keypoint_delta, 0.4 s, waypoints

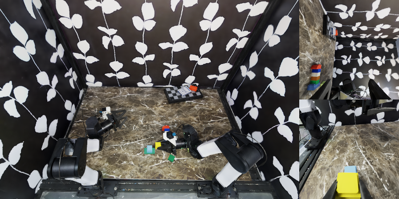R 66 795 324, -97 25 0, 2 9 100, 31. L -134 703 463, 78 1 62, -1 -100 3, 60. Camera 898, 1 77 64, 100 -1 0

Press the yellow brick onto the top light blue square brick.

R498522503498490526495482465 L500500500500504500500495500
